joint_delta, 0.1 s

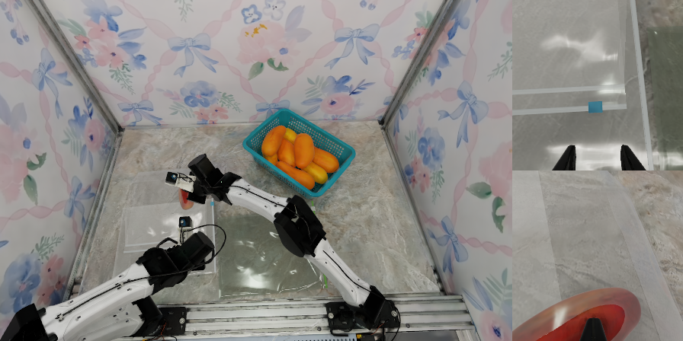R joints 50 148 128 -21 -12 -30, 404 237 67, 30 70 -64, 95 -18 25, 0. L joints -50 57 31 -43 -24 -47, 182 191 68, 52 0 -86, 2 -100 1, 37. Camera -85 -2 918, 55 -1 -84, -3 -100 -1

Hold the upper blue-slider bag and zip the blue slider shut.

R500517498477500500500 L502497497488488498499
